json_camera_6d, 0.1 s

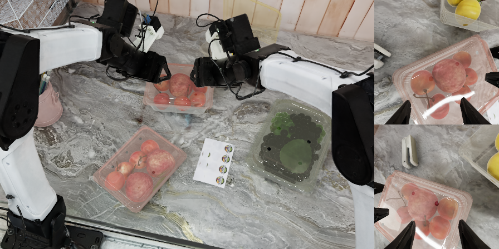R 42 -121 825, -43 -2 90, 90 -5 43, 59. L -76 -129 828, 49 16 86, 82 25 -51, 63. Camera 720, 1 -54 -84
{"right": {"position": [0.042, -0.121, 0.825], "rotation": [-0.033, -0.999, -0.040, 0.900, -0.047, 0.433], "gripper": 0.059}, "left": {"position": [-0.076, -0.129, 0.828], "rotation": [0.297, -0.955, 0.006, 0.820, 0.252, -0.514], "gripper": 0.063}}

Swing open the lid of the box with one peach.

{"right": {"position": [0.034, -0.130, 0.800], "rotation": [-0.040, -0.978, -0.203, 0.892, -0.126, 0.434], "gripper": 0.058}, "left": {"position": [-0.072, -0.143, 0.810], "rotation": [0.288, -0.943, -0.168, 0.807, 0.333, -0.487], "gripper": 0.062}}
